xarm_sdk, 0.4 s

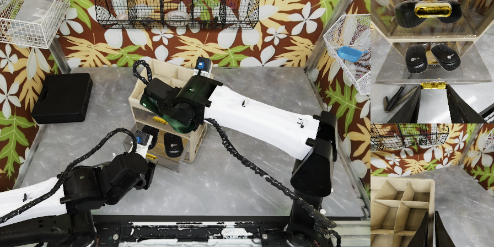R 307 -35 275, 82 -30 -49, -34 -94 1, 10. L 184 124 138, 75 -32 -58, -40 -91 -2, 48. Camera -149 17 761, 60 0 -80, 0 -100 0
right.set_servo_cartesian([307.5, -35.1, 275.1, 178.6, -60.8, -18.6])
right.set_gripper_position(90)
left.set_servo_cartesian([183.5, 124.5, 137.5, -178.2, -54.7, -25.3])
left.set_gripper_position(428)

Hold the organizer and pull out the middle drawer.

right.set_servo_cartesian([307.5, -35.0, 275.1, 178.7, -60.9, -18.7])
right.set_gripper_position(60)
left.set_servo_cartesian([153.2, 141.4, 142.6, -178.2, -53.6, -24.8])
left.set_gripper_position(42)
